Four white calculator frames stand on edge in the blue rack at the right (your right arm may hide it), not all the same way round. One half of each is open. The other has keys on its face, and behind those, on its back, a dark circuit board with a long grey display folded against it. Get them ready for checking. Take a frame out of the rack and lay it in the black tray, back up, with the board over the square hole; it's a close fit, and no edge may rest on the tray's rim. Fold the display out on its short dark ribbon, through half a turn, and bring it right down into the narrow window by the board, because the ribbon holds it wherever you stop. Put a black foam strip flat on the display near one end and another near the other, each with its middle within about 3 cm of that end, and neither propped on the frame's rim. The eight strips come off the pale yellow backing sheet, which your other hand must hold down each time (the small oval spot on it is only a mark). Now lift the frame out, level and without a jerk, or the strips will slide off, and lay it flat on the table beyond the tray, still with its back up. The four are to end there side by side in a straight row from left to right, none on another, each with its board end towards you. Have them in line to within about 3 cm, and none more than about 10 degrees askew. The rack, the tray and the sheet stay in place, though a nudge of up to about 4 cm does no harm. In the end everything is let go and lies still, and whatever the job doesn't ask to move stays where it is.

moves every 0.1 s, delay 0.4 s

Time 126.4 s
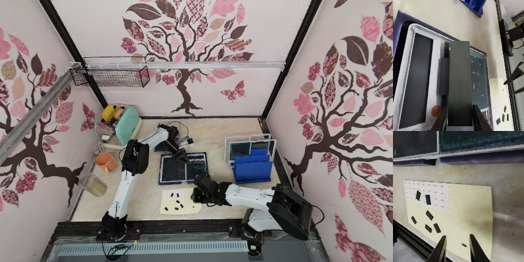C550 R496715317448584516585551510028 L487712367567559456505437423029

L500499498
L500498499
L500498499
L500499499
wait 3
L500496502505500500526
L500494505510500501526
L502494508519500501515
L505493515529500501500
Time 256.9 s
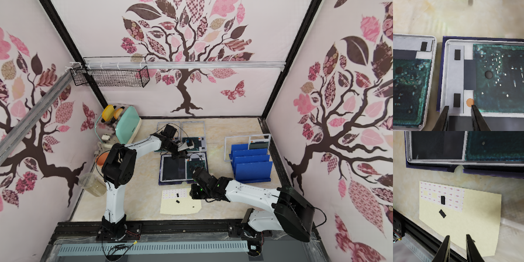C550 R493706320447583515584550521019 L483709376563577506511499401026

R492490511509482500500 L467479474503500499500
R491489511509482500500 L468481473
R491489511509482500500 L467483472502501499500
R491489511509482501500 L467484470501501499500
R492490510508483501500 L468485469
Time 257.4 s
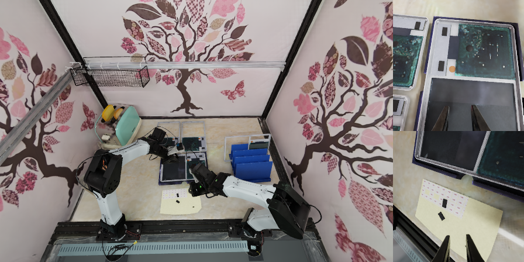C550 R492706324446583512579546540019 L470706367561579508514499401026

R493491509508483500500 L468486468501501499500
R492490510508482500500 L468486467
R492490510508482501500 L469487467501501499500
R492491509508482501500 L469488467
R493492508508482500500 L468489465500502499500
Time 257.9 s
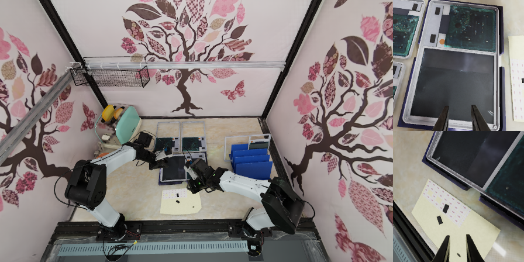C550 R489705328444582510570540559019 L455703358560579510518499402026

R492492508508482500500 L469489465499502499500
R493492509508482500500 L470490463
R493492509508482501500 L470490462499503499500
R494493507507483500500 L471491461499503499500
R493493508508480500500 L484492470499504499500
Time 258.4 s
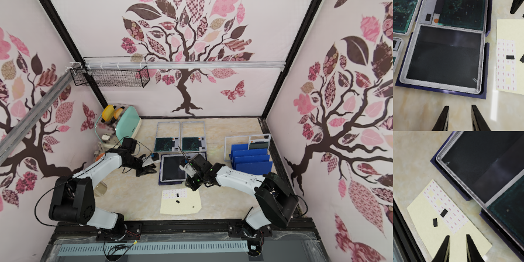C550 R487704332443582507556532576019 L440700348559580513522500402026

R492493509509478500500 L496493477499505498500
R492494510510476500500 L504495484499505498500
R492495509511475500500 L505495488499504498500
R493496508511474500500 L505495490499503498500
R493496509511474500500 L505495491500502498500
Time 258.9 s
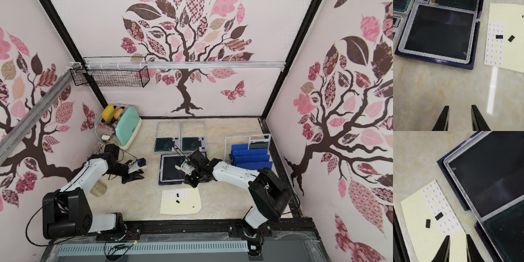C550 R484704336443582504538522590019 L429698340557581514523500403026

R493496509510474500500 L504495493
R494497508510475500500 L503496495
R496501503506481500500 L502498497
R499505499503487500500
R500506497500493501500
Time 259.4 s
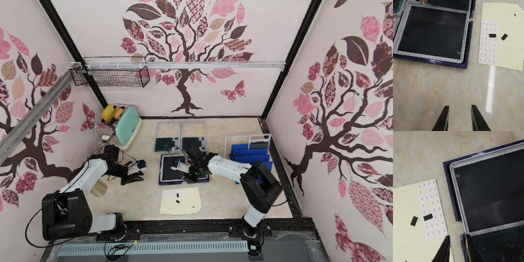C550 R481704341443582500510507599019 L430697338558580512521500402026

R499506498499496501500
R499506498498497501500
R500509498497498501500
R501510497497498501500
R501507497497499501500
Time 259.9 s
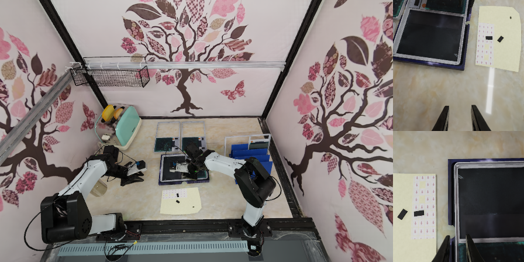C550 R480706343444583498494499600019 L430697337559580512520499402026

R501504497497499501500
R500501497497499501500
R500500497497499501500
R501501496496500501500
R501501497496500501500
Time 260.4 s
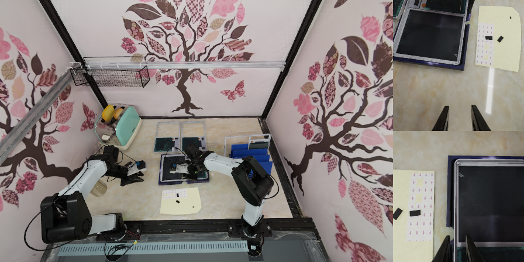C550 R480709343444583497492498600019 L430697337559580512520499402026

R501501497497500501500
R501501497
R501500497
R501500498
hold
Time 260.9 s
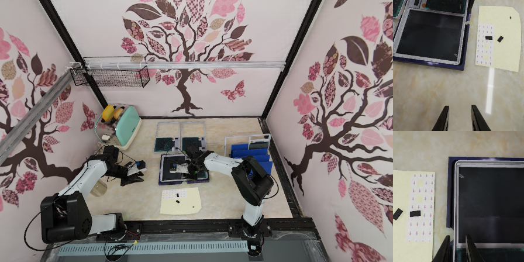C550 R480709343443582496492499600019 L430697337559580512520499402026

hold
hold
hold
hold
hold
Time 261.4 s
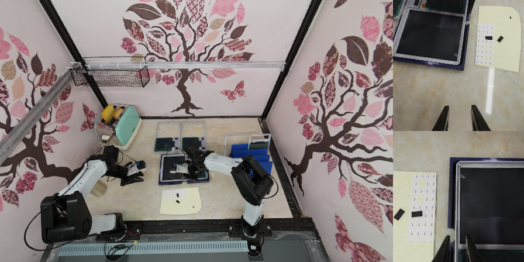C550 R480709342443582495491500600019 L430697337559580512520499402026

hold
R501504501
R501508501
R501512501502501500500
R499513503503501501500
R498512505503501502500
R497510507504502502500
R496506507504502502500
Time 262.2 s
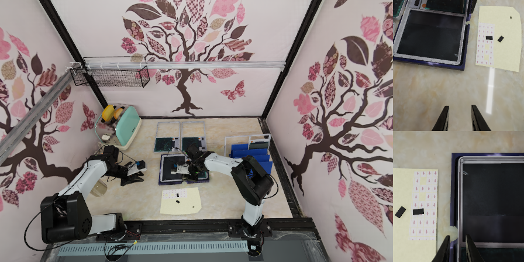C550 R481711341444583494492502600019 L430697337559580512520500402026

R496506507503501502500
R496506508503501501500
R497509507
R497507506
R498505505
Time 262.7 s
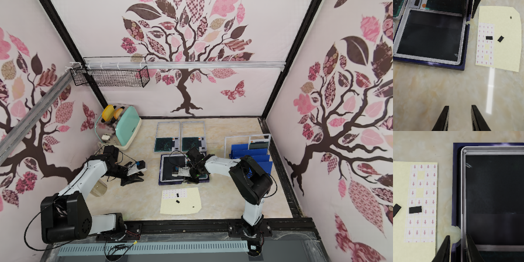C550 R482715341443582495492501600019 L430697337559580512520500402026

R497502506
R498501505
R498501505
R498501505
R498501505
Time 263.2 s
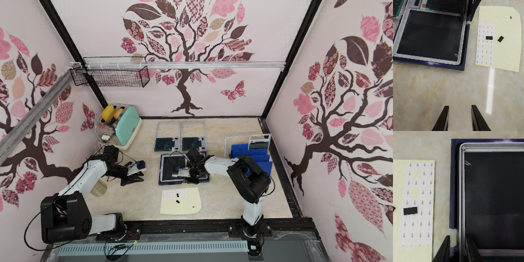C550 R481717341443582495492501600019 L430697337559580512520500402026

R499501504
R500501503
R500500502
hold
hold
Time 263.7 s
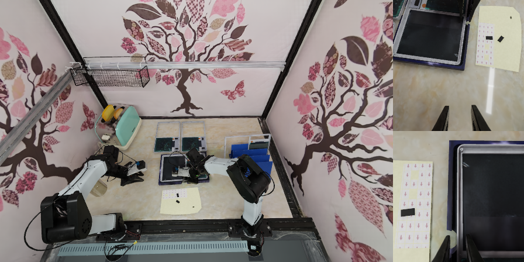C550 R481718342442582496492499600019 L430697337559580512520500402026

hold
R500500500500500500482
R500500500500500500482
R500500500500500500494
hold
R499497501
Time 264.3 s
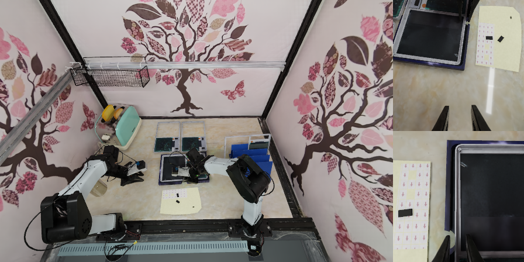C550 R481718342442582497493499600007 L430697337559580512520500402026

R497495502
R497491502
R497486502
R497480502
R497475502
R497472502
R497469502
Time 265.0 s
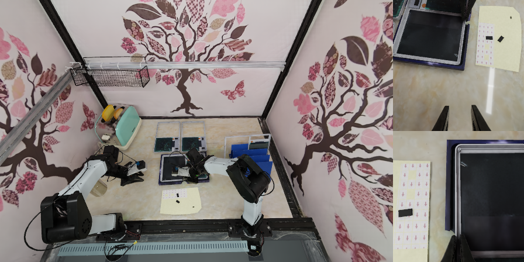C550 R481717342443582496493500600005 L430697337559580512520500402026

R496471502503500503496
R495473503503499504496
R495476503504499504496
R494477503504499504496
R494477504504499504496
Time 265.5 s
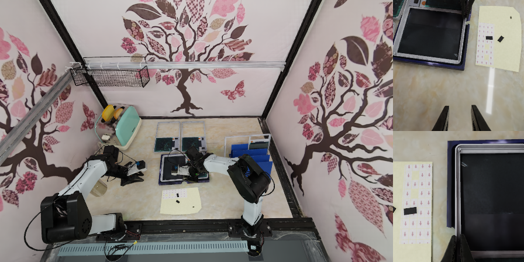C550 R482715342445584494494503600005 L430697337559580512520500402026

R493477504504499505496
R493479505504499505496
R495486503503499503496
R497495500
R499501498
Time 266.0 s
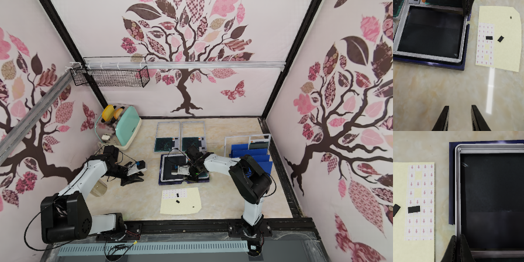C550 R482712342445583495494502600005 L430697337559580512520500402026

R500502498
R500502499
R500502499
hold
hold
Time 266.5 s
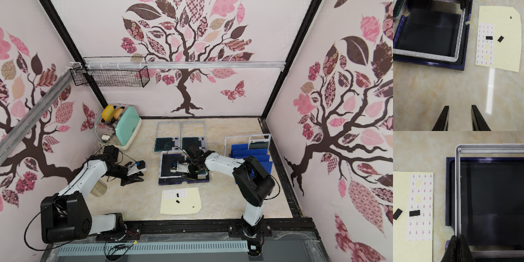C550 R481708343443582498494499600005 L430697337559580512520500402026

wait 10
R502501503500502500496
R503500507500503500496
R507498518499508500496
R510497528499512500496
R514494540499516500496
R515494545499519500496
R513495539499517500496
R515497539499518499496
R516497541499519498496
R515497540499518498496
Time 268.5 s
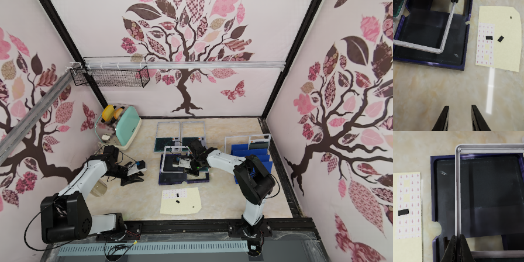C550 R484706353441581504505499600005 L430697337559580512520500402026

R517496543500520498496
R519497544499521498496
R518498539499519498496
R519499542499521498496
R520499543499522498496
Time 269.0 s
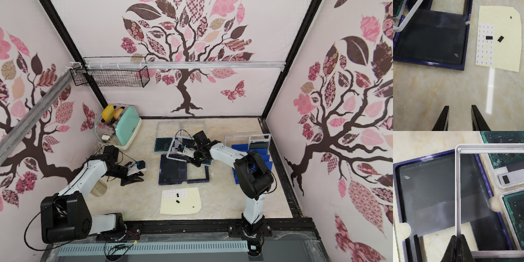C550 R488704367442580514524500597005 L430697337559580512520500402026

R518499537499519498496
R520500540499521498496
R522500541499523498496
R519501534499520498496
R522502536499522498496
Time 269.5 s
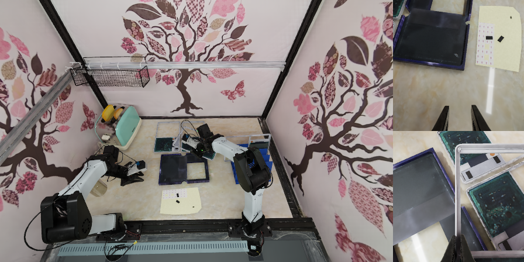C550 R493702381446580526544501590005 L430697337559580512520500402026

R524502539499524499496
R526503544500528499496
R529504546500530498496
R530505544501531498496
R529505544501531499496
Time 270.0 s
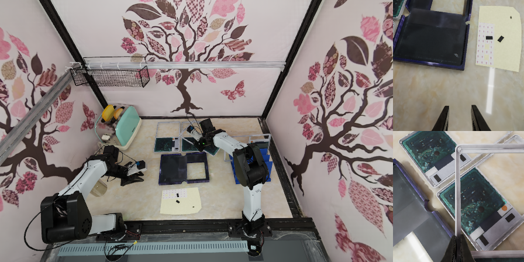C550 R499702393453581535562502579005 L430697337559580512520500402026

R531506541502531499496
R531506541502532499496
R532506540503532499496
R532506541503532499496
R533506540503532498496
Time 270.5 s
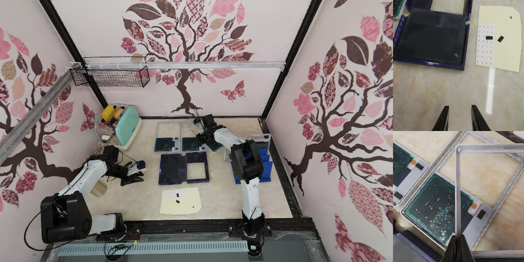C550 R506704407466582546583503556005 L430697337559580512520500402026

R534506539503533498496
R533511532502530498496
R531517525501527498496
R525515515500520497496
R520517510500514497496
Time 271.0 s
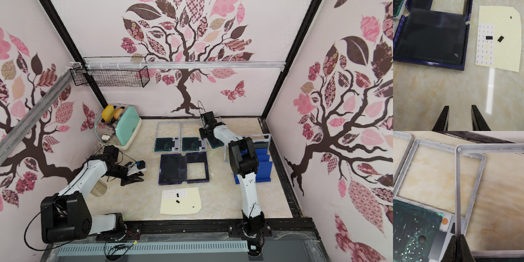C550 R514707420481581555596503527005 L430697337559580512520500402026

R515516506501510497496
R513515507502508497496
R512516507502507497496
R512516506502507497496
R513517504501506497496
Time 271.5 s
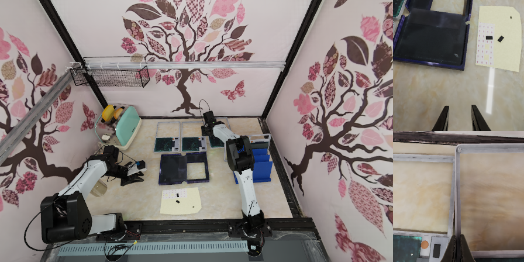C550 R519713425491582556599504510005 L430697337559580512520500402026

R513517503501506497496
R513515504502506496496
R512515504502506496496
R512515504502506496496
R512514503501506497496
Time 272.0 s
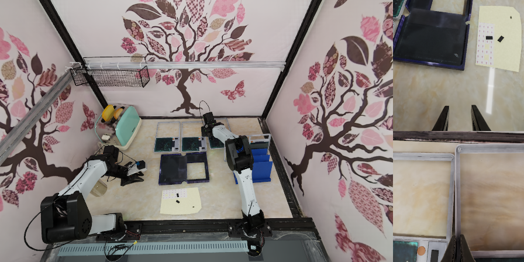C550 R519716426491582557599504509005 L430697337559580512520500402026

R512514503501506497496
R512512503501506497496
R512511503501506497496
R512511502501506497496
R512510502501506497496
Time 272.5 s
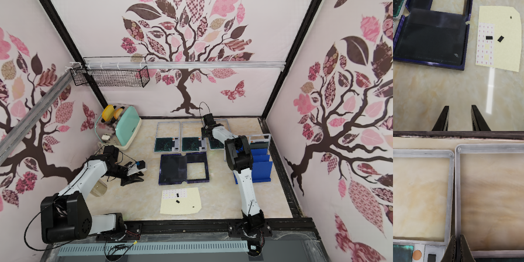C550 R519718426492582557600504509005 L430697337559580512520500402026

R511509502501505497496
R509506502501504497496
R505501502
R501498502
R499498501
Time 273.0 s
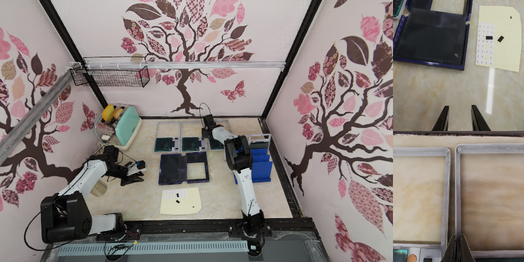C550 R520720426495582557600502506005 L430697337559580512520500402026

R498498500
R498499499
R498499499
R498499499
R498499500
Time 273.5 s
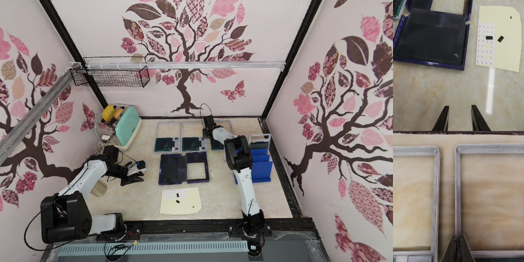C550 R522721427498581558600500503005 L430697337559580512520500402026

R498499500
hold
hold
R500500500
hold
R499501500
hold
R499502500
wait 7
R500502499
R500502499
R500502499
R500502499
R500502499
hold
hold
hold
hold
R500501500
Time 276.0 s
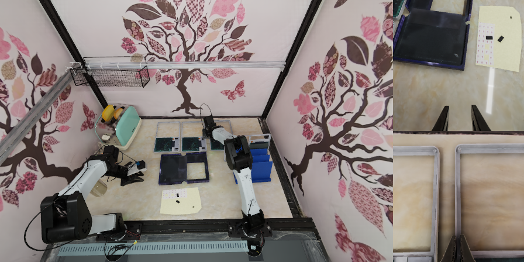C550 R522721427498581558600500503005 L430697337559580512520500402026

hold
R500501500
R500502500
R500502500
R500502500
R500502500
R500502500
R500502500
R500502500
R499502499
R499502499
R500502500
R502499500499500501523
R502495501499500501523
R502493502499499500518
R503491502
R503486503
R502482504
R502471503
R502464501
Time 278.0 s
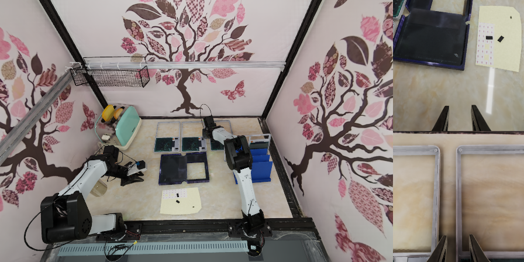C550 R522722427497581559600501504027 L430697337559580512520500402026

R507457494500497497500
R512449487501494495500
R519440478505489490500
R525429474508485487500
R527423473512483485500
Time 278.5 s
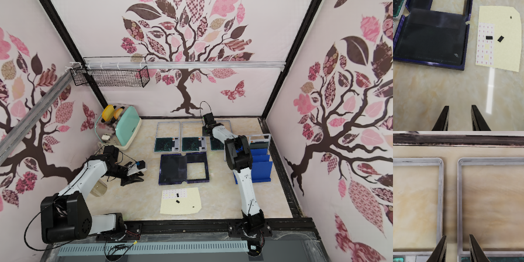C550 R522716428497581559600499505027 L430697337559580512520500402026

R526423477514481485500
R527427477515481484500
R527432476514480483500
R528436474514480482500
R528438473514479482500
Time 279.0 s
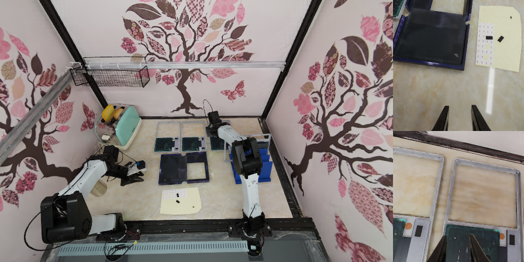C550 R529701418498578562597486521027 L430697337559580512520500402026

R530442470514479483500
R531445469513478483500
R531451469513479484500
R529456471512479485500
R521465476510482488500
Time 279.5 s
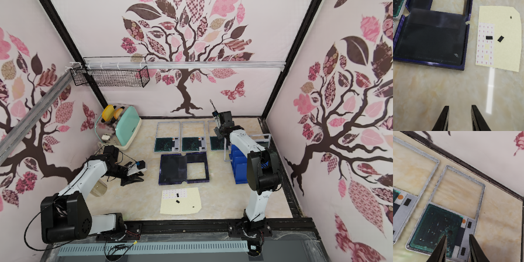C550 R541684407498570572584463538027 L430697337559580512520500402026

R520469475510481487500
R520471473510479486500
R514475477509483489500
R514473478510482488500
R513476478511480487500
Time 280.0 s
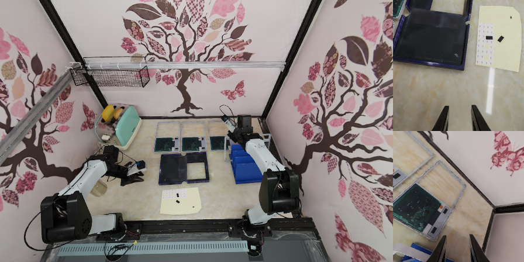C550 R555673398494562578567445549027 L430697337559580512520500402026

R514483475512478485500
R517485476513477484500
R510487479514476483500
R507488482514475483500
R505489482515474483500
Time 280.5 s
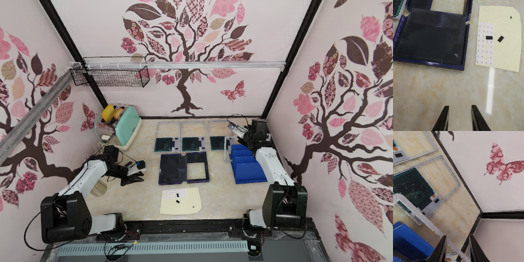C550 R565671389489557581548431554027 L430697337559580512520500402026

R505489483515474483500
R504491484515475483500
R502492486514476484500
R497491489511481488500
R493493496508486493500
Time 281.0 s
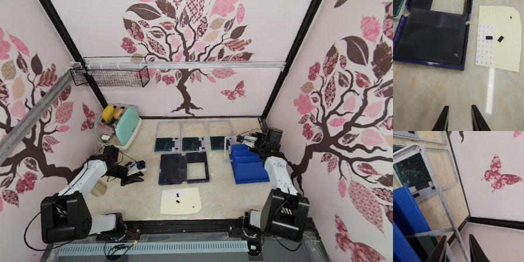C550 R574673383480551584521419554027 L430697337559580512520500402026

R491498500505490496500
R492502502503494499500
R493503502502496500500
R494501502502496500500
R495500503502497500500
